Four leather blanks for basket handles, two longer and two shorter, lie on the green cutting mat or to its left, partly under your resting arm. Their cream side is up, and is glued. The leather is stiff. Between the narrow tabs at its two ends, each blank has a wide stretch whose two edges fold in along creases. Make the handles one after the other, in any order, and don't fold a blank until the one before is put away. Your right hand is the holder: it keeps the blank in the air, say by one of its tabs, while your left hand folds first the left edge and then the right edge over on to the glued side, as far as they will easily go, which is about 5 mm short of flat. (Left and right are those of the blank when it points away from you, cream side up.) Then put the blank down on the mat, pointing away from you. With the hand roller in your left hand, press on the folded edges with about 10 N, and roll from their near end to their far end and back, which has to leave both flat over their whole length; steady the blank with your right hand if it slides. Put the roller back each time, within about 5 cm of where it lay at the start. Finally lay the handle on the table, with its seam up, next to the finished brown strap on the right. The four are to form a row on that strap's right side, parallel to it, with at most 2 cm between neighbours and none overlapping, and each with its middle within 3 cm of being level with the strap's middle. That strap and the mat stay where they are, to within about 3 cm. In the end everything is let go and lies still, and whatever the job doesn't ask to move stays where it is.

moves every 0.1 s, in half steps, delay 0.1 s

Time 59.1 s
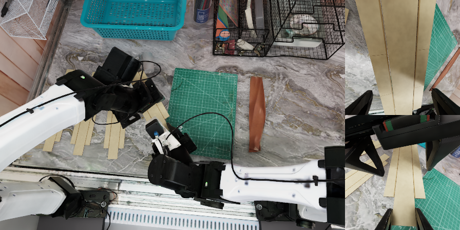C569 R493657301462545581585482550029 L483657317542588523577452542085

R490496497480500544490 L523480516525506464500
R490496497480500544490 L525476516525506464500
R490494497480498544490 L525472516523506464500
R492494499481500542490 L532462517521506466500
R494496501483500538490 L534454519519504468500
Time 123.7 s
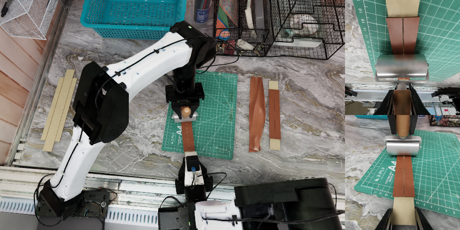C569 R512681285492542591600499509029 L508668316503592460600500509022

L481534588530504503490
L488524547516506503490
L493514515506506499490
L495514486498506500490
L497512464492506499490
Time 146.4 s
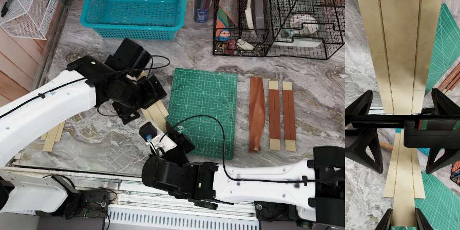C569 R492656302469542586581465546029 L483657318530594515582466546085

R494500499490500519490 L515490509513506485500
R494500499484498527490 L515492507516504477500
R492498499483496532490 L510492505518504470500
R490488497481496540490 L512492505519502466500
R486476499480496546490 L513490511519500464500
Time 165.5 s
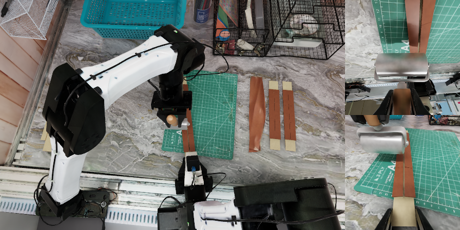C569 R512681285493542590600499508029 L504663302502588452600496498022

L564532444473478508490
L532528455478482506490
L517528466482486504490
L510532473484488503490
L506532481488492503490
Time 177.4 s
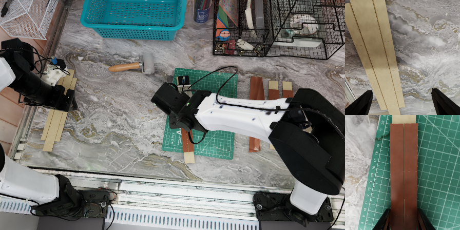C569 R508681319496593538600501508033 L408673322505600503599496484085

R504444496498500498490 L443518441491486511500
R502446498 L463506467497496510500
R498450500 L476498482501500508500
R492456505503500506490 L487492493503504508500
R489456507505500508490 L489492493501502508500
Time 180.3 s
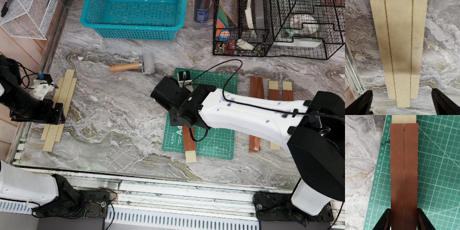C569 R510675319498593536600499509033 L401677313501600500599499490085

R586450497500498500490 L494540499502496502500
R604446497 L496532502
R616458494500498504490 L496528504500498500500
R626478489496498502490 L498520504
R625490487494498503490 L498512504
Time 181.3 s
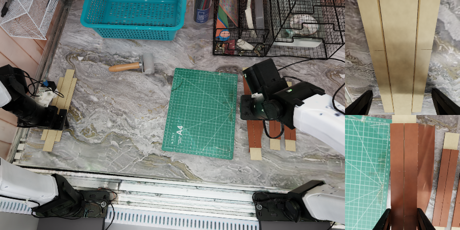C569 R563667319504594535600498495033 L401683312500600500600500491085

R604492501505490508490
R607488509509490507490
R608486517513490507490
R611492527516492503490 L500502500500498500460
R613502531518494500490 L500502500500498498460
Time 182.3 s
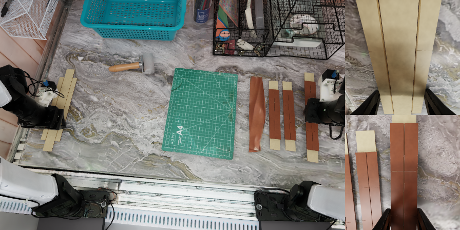C569 R605678318508594534599498484033 L401683312500600501600500491063

R487524511507492507490 L500494500
R487510513506492505490 L500494500
R487504513506494505490 L500496500
R487500511506494505490
R489498509507494507490
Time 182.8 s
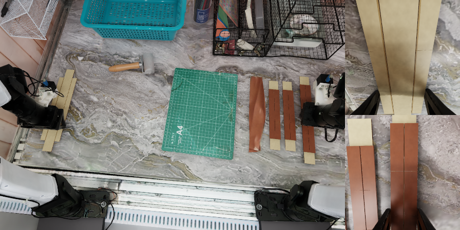C569 R605681318508594535599498485033 L401683312500600500600500491063

R489500507505496508490
R487500507505494508490
R489500507504496506490
R490500505502496504490
R494500503
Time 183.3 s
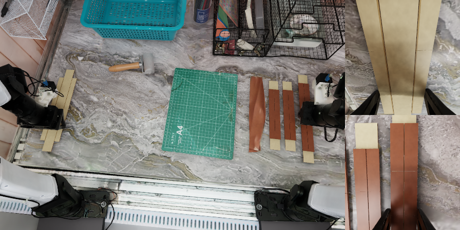C569 R604681319505593537599500487033 L401682312500600499600500491063

hold
hold
hold
hold
R502500500500502500514
R502500500500502500508
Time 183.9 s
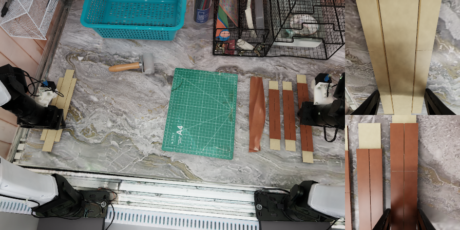C569 R603681319504593537599501488033 L401682312500600499600500491063

R502500500500502500507
hold
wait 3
R502492500498500500500
R502484502494500503500
R497470490488500505500 L509478483494498495490
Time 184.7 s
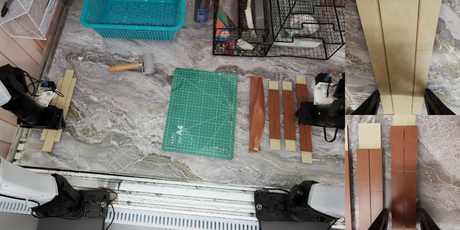C569 R603681319503593536599501488041 L401682312500600499600500491063

R492456479485500507500 L519456464485496491490
R488428479488502505500 L524420472489488489490
R489402483496504500500 L527392486495482490490
R467376495513502493500 L551382508507472491490
R444368499525498488500 L580390521513466487490
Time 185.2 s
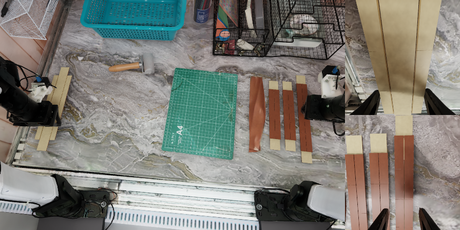C569 R603667320504593537599501487041 L401669312501600498600499499063

R402404476529490486500 L624426514508464481490
R380440456531486485500 L645456508506460475490
R377476446529484487500 L655478503504456472490
R389494445527488488500 L653486501504452472490
R407490464529494489520 L651492501504450472490
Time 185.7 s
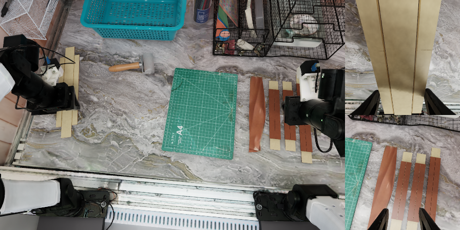C569 R575653314499582557600495508041 L428659317511599505598488515063

R416482477533496491520 L649492507506450471490
R421472487540498493511 L648490514508450471490
R419466491544500496500 L648490516508450471490
R407462492546498498500 L645490510506454473490
R397458491550496502500 L643492506506460475490
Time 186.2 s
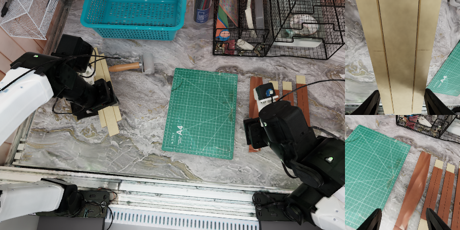C569 R551652306490570570596488527060 L458657317523597511590475535063

R376456486550490502500 L631494505502468480490
R362460478550484502500 L619498506501476484490
R357462472550482502500 L596496514501484490490
R353454470549480504500 L580488517505490492490
R341442473543484512500 L546488518507492493490
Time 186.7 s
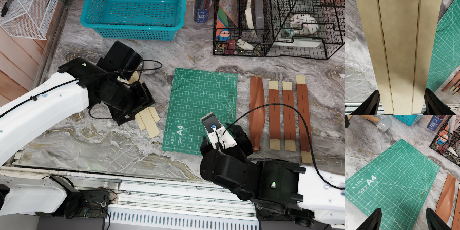C569 R522654296477557579584471545060 L481658315529595511585469543063

R331442474538484517500 L521490514506494496490
R347460499529490516500 L507494511506496497490
R369478521521496514500 L505494510
R418492545517502511500 L503494510
R453500558513506507500 L503494510
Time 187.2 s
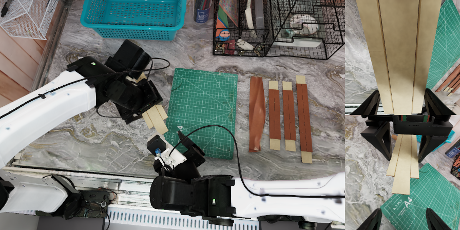C569 R494655294467546582579466551060 L483657316530595513583467545063

R480500554510508505500 L505494508
R488500543506506503500 L503496506
R488494523506502503500 L502496504
R487486513504500506500 L502496502
R489482507504500506500
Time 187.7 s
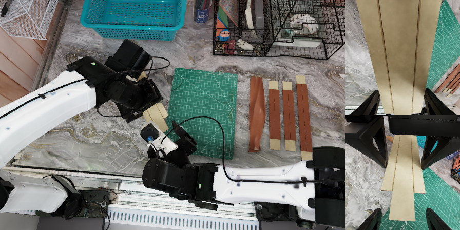C569 R493658301470544585580464547060 L483657317530594515583466545063

R490484505504500506500
R492486505
R494486504
R496488504
R498492502
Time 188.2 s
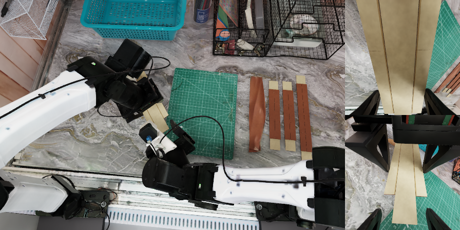C569 R492657301469543585581465548060 L484657317530594515583466545063

R500494502
R500494502
R500496504
R502496504
R500496502
hold
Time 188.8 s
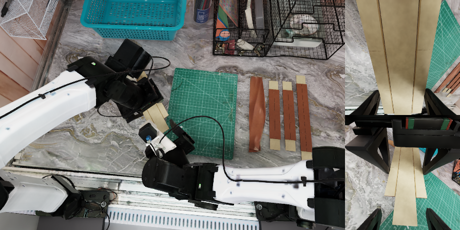C569 R492657302469542585581465547060 L484657317530594515583466545063

hold
hold
hold
hold
R502502500498500498460
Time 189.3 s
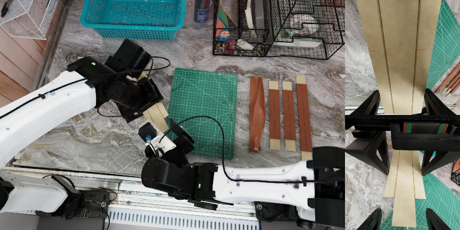C569 R492656302469542585581465547060 L484657317531594515583466545063

R502502500498500498460
R502502500498500498460
R502502498498500498472
R502502498498500498472
R502502498500500500472
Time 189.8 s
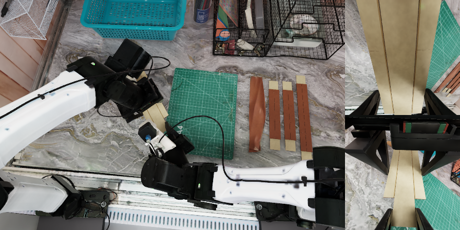C569 R492656302469542586581465546029 L484657317531594515583466544063

L500500498498500500524
L500500498498500500524
L500500498498500500522
L498504498
L498504496
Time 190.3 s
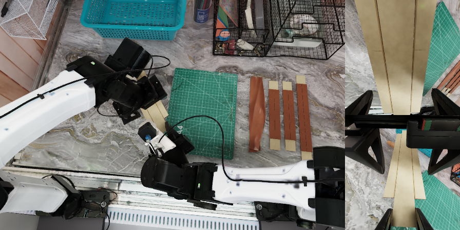C569 R492656302469542586581465546029 L484656318531594515583466544085

L498504496
L498504498
R498502500495500508490 L506496505505502494500
R496502498490500519490 L513488511513506485500
R492500497486498529490 L513488511516506477500
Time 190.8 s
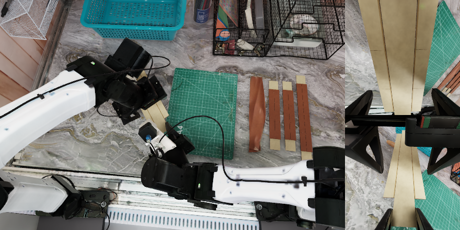C569 R492657302469543585582466547029 L484655318532593516582464544085

R492496497483498536490 L509494507518506472500
R488486497481498542490 L504502506518504470500
R484478497480498546490 L505504510517502468500
R482476498480496550490 L509500511519502466500
R484480495480496550490 L513494513521504464500
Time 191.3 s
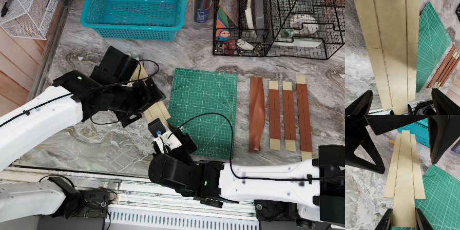C569 R493658302462545581587486548029 L484656317546585523576448540085

R484482495480496548490 L517488515521504464500
R482478496480496548490 L517484515521502464500
R484476495482496546490 L521474516519502468500
R486478497483496542490 L523466516517500468500
R486478495489496533490 L528458520514500475500
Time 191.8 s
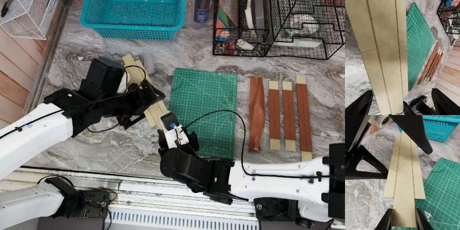C569 R493659302454545576587510548029 L486653318561573531565432533085

R486478497492496527490 L528458520510500481500
R483482493496494518490 L527462516507502485500
R483482493497494514490 L525462514505502490500
R487484493501494506490 L521468512503502494500
R491488493504494498490 L517478509500502500500
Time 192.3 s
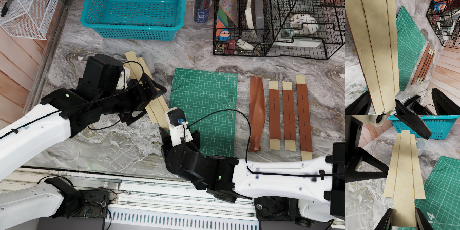C569 R494658303452543577588517545029 L487650320562571533563430534086

R491490493509494487490 L515486507497502508500
R491492493512494477490 L513494507493502515500
R492494495515494469490 L511502507492502519500
R492494495517494462490 L509506507490502523500
R492498495520494456490 L508512505490502527500
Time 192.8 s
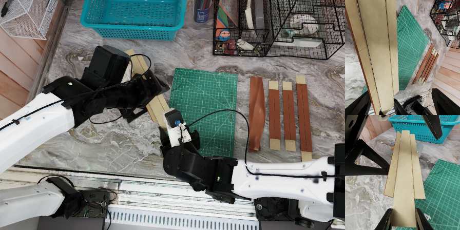C569 R494657303456543579589506546029 L489648320555578528569438537086

R491500493520494454490 L508518505488502529500
R489502493522494452490 L506522505489502531500
R491500493522494452490 L506524505487502531500
R490500495522494452490 L506524505487502531500
R490498495522494452490 L504524506487500531500
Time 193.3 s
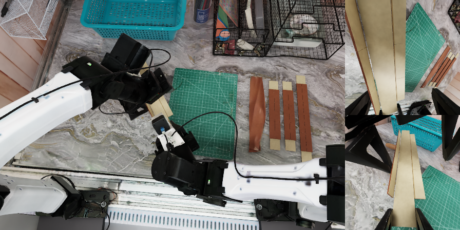C569 R494657303467543584586478545029 L490651321539590519580456542086

R490498495522496452490 L503526506487500531500
R490496495522496452490 L502526504487500531500
R490496495522496452490 L502526504487500531500
R490494495522496454490 L502528502487500531500
R490494495522496454490 L502528502485498531500
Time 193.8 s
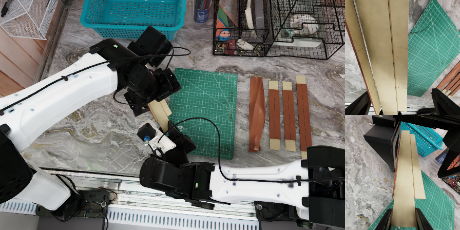C569 R494657303478539589576450541029 L492654321521597510587477544086

R489494493522496454490 L502530500485498531500
R489492493522496454490 L500530500485498533500
R487492493522496454490 L498530500485498533500
R488490495524498456490 L496530500485498533500
R488490495524498456490 L494530499485498535500
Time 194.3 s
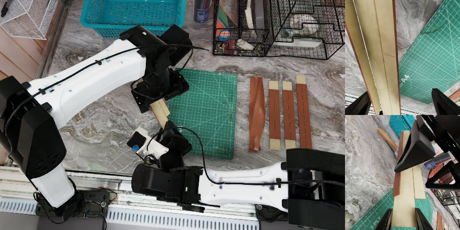C569 R494657303487532594559427534029 L493658322503600500589498545086

R485490493523498458490 L496530498485498535500
R483488493523498460490 L496530500485498535500
R483490493519498466490 L496526502487498531500
R481490492518496472490 L498522504490498525500
R481490492512496481490 L498516504494500519500
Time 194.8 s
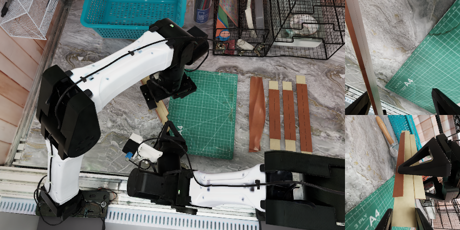C569 R495657304494524597538411525029 L495661323486599491588516544086

R481490490509496489490 L503512506497500514500
R481492490506498496490 L492498501501500506500
R481496490 L482486496504502502500
R481500488500496502490 L456478484506502497500
R483500489497496506490 L434466474507500491500
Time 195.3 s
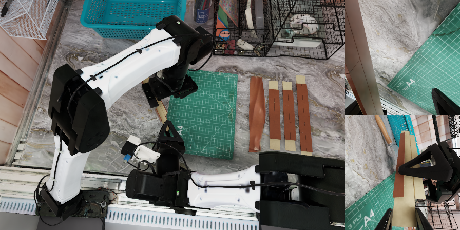C569 R494656303494521598534409522029 L493660322483598490588520544086

R490500497497498508490 L425462466509500489478
R498502502495500510490 L425470470509498489478
R500502504497502508490 L452490484505500494487
R502502504497502506490 L477506494
R502500504 L492514501
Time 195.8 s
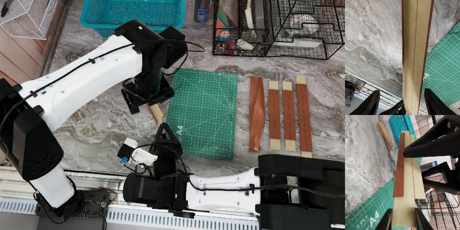C569 R492656302491522597538410524029 L482652316490599496588510546064

R504500504 L492516499
R504500504 L488516495494502504500
R504500504 L488516495494502504500
R502498504 L488514495494500504500
R502498504 L492510497
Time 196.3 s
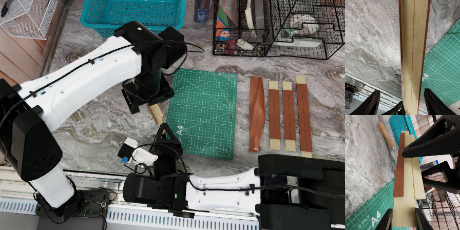C569 R492657302491523597539411525029 L482654316490599496589511545064

L496506498
L498504498
L498504498
L498504498
L498504498
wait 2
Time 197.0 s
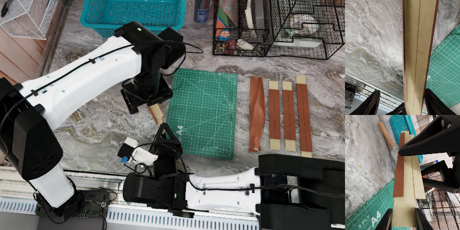C569 R492657302491523597539411525029 L481654316489599495589512545064

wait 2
R500498500498500502490 L489500493498502498500
R500498498498500504490 L479500488496506496500
R500500498497500506490 L475496488499504492500
R500500498497500508490 L481484494505504488500
R502496500497502512490 L488476497511502485500
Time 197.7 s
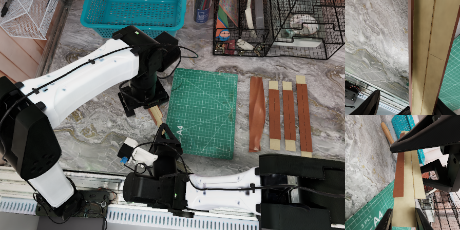C569 R491657302489525596540412528029 L478657314490599491589513544064

R504496500495502514490 L494478501511502485500
R504500500492502519490 L500482504514502481500
R506502501488502523490 L504486506516502477500
R506504501484504529490 L507488507518500470500
R508504503483504534490 L511486511519500466500
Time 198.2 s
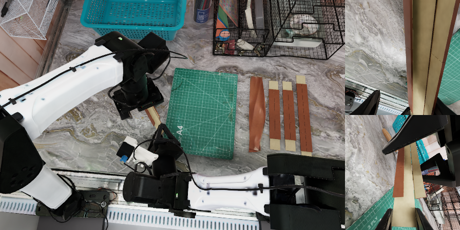C569 R490656301485530594550420533029 L477657314501600496590501544064

R510506503481504538490 L515490511521500466500
R512506503481504540490 L517492511523502466500
R512508503479504542490 L517494513523502466500
R510506505480506544490 L515494515523500464500
R509506507478506544490 L515494515523500464500
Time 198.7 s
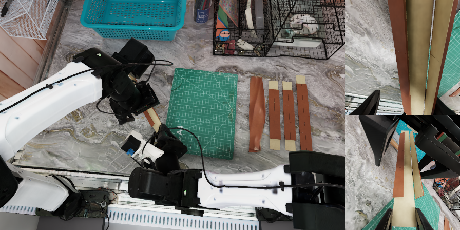C569 R490656300476538589567440544029 L478659314521598505587479545064

R509504507478508544490 L515494515523500466500
R509504507478508546490 L515492517523500466500
R511502507480508546490 L517492517525500466500
R509502507480508546490 L515492517525500466500
R509500507480508546490 L516492519525500466500
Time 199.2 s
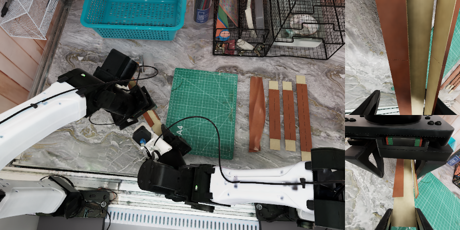C569 R490657300465544583579467551029 L479662314539591515580458543064

R509498511480508548490 L516490521525500466500
R509496511480508548490 L516488521527500466500
R509494509480510548490 L516488521529498467500
R507492511480510548490 L514486521529498467500
R507492511480510548490 L514484523529498465500
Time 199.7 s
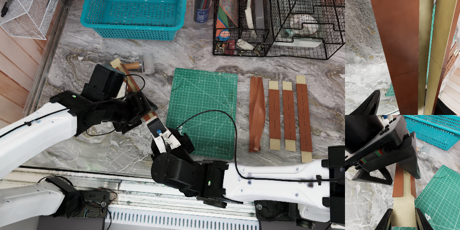C569 R490657299453546575584497554029 L481665314555580524570440538064

R507490513480510550490 L514484523527496466500
R509488515482512548490 L514486521525496466500
R511488517482512546490 L512486521525496468500
R511488517485512539490 L505488516522496470500
R514488519489512535490 L499492512520494474500
